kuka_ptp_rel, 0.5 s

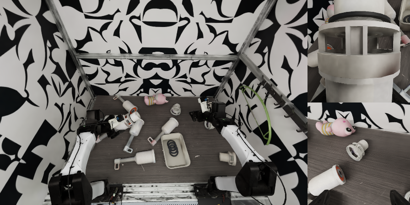R joints 0 79 63 -24 -17 -6, 406 -255 220, 74 29 -61, 29 -95 -9, 80. L joints 7 75 58 -38 42 65, 328 229 197, 50 -61 -61, -86 -42 -27, 71. Camera -91 66 900, 65 -5 -76, -3 -100 4

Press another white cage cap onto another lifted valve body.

R: PTP_REL {A1 -5.05, A2 6.54, A3 2.67, A4 2.90, A5 1.92, A6 -2.93}
R: GRIP(79.8)
L: PTP_REL {A1 2.43, A2 -2.85, A3 -2.13, A4 -1.32, A5 -3.85, A6 -5.99}
L: GRIP(56.7)
